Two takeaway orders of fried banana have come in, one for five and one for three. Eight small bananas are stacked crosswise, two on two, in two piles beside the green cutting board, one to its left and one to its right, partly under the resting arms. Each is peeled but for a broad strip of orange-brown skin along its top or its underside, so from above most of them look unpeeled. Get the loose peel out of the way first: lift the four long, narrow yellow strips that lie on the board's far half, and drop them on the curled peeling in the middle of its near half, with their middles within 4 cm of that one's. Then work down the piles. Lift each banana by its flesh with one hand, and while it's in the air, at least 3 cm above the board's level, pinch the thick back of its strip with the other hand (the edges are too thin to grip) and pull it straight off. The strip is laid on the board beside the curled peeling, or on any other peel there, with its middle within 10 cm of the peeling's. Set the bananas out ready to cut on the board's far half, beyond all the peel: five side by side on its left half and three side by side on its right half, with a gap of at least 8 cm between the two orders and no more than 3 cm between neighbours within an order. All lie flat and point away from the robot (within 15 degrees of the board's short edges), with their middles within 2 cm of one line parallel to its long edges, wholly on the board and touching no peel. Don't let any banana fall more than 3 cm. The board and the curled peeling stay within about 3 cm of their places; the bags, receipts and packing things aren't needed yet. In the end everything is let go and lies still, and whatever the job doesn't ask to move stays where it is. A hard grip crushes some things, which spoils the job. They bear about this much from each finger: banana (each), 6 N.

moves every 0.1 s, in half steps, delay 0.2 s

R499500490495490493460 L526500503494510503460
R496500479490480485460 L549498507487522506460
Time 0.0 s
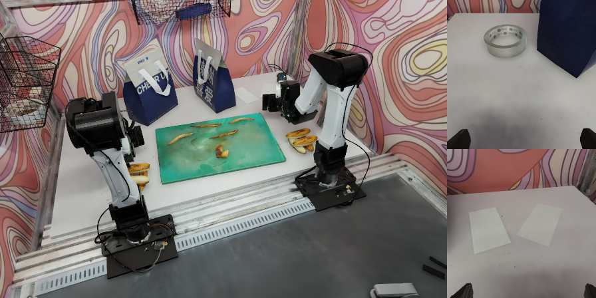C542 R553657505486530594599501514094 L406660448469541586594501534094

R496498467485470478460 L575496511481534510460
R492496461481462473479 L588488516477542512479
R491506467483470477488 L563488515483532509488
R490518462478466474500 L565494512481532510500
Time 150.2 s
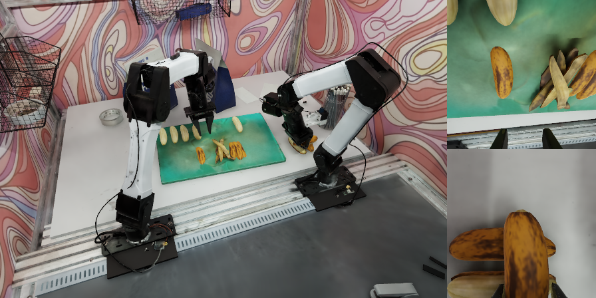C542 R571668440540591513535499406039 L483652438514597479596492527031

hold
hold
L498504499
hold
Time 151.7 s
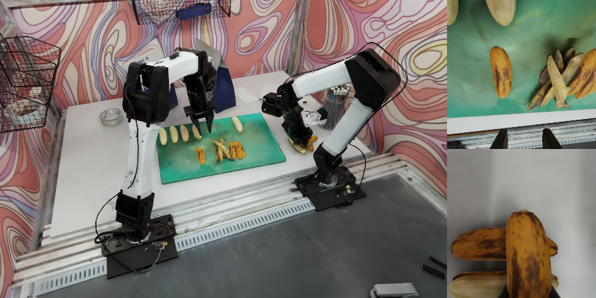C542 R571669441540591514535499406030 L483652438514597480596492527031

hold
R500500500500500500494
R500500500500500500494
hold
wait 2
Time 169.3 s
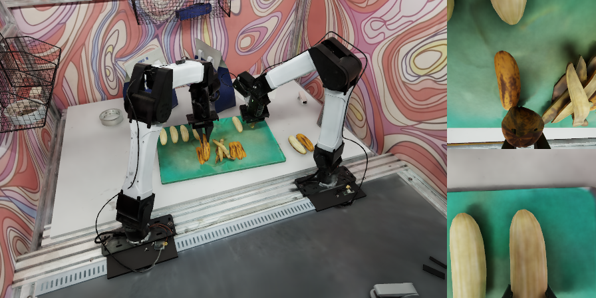C542 R526670475495591542598497519025 L482659435504598481597500524016

R487508502497496505500
R488506500497496505500
R490506501497496505500
R491508499497496505500
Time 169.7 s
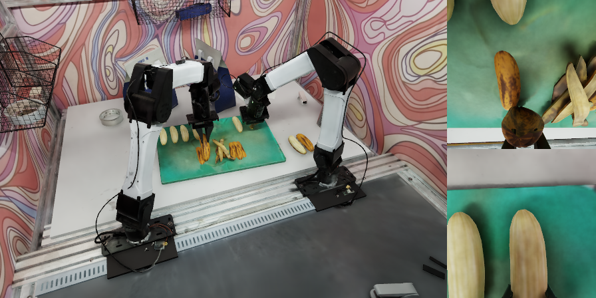C542 R526671475495591542598497519025 L482659435505598481597500524016

R491506499497496505500
R496506500
R498504499
hold
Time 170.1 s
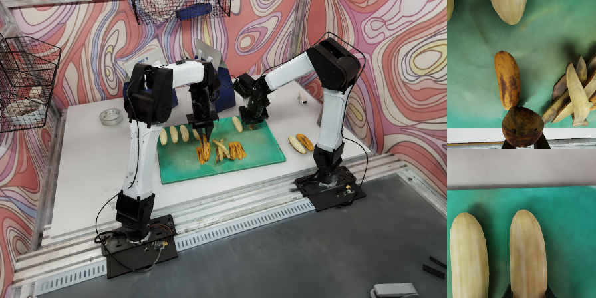C542 R525671475492591541598499521025 L482659435504598481597500524016

hold
hold
hold
R500498500500502500511 L500500500500500500515
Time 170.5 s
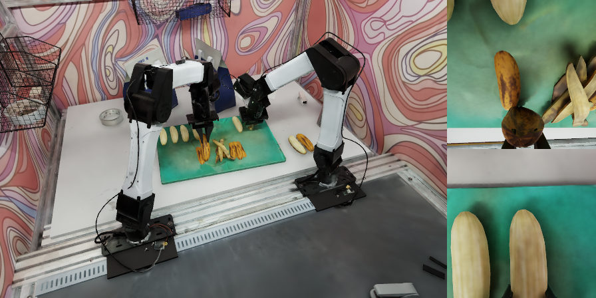C542 R525672475491591540598500521025 L482659435504598481597500524016

R500498500500502500511 L500500500500500500515
R500498500500502500507 L500500500500500500509
hold
hold
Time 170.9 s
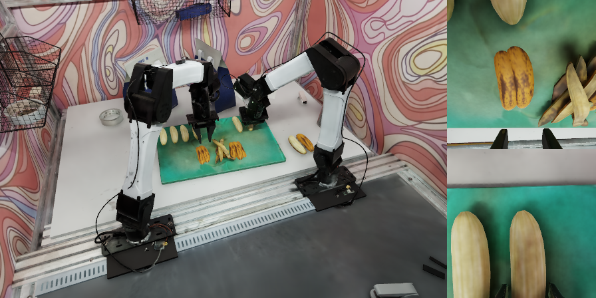C542 R525672475491591540598500521035 L482659435504598481597500524030

hold
R498478499 L500480500
R497460498 L500458500
R493436496 L502444501
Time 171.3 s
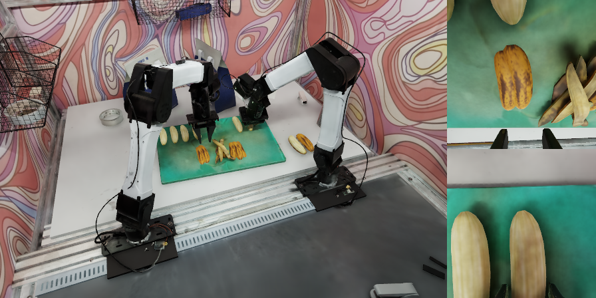C542 R525672474492591540598500521035 L482659435504598480597500524030

R491416495 L502440504
R500404484 L496456502506494490500
R508402474 L490468501511488481500
R537432456501496498505 L487476506517484471500
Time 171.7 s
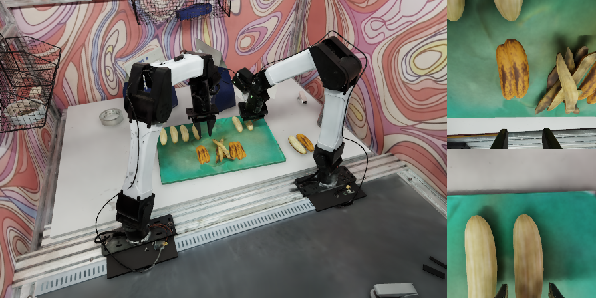C542 R524663475492591540598500520035 L482652436505598482597499524030

R562460448499494497505 L488478521524480463500
R558484455499494495500 L499486530522484469500
R562496453499492495500 L506490534521486471500
R563500455499490497500 L511492534521488471500
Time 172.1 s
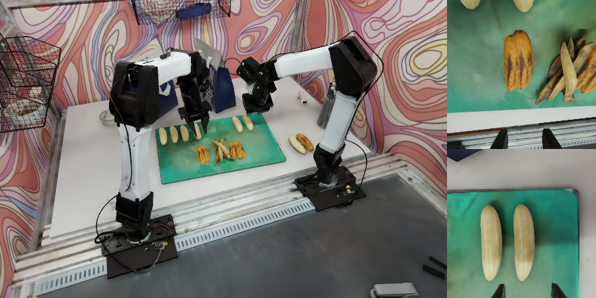C542 R531655468491591540598501521039 L478648434519598491593484532030

R574500448499488497500 L505492531521486468500
R574492448500488500500 L500484532523484467500
R572494447500486500500 L502480536526484467500
R570500446498486499500 L505480535526486467500
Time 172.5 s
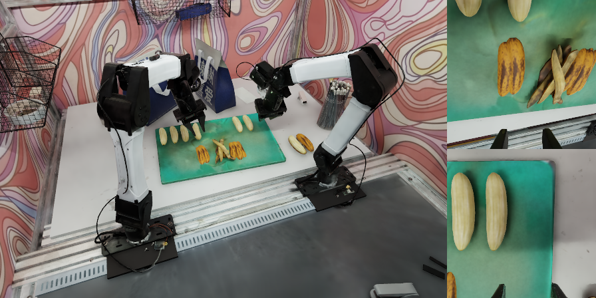C542 R541655462491591540597500523039 L477648435530595499589473536030

R572502442497484498500 L504480537524486466500
R570502443497482498500 L504480537524486466500
R564504445495482497500 L504480537525488468500
R546506453495484497500 L506480534522492474500
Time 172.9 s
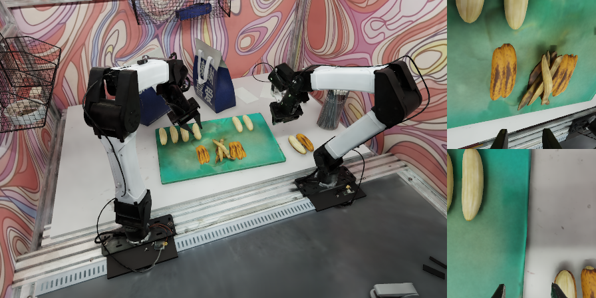C542 R552654455488590541596500526039 L476647436542590509581458541030

R536508458493484496500 L507480532520492477500
R531510462493486496500 L507480532519494479500
R532508465495488497500 L505484528516494479500
R527506469497488498500 L503482527515494481500
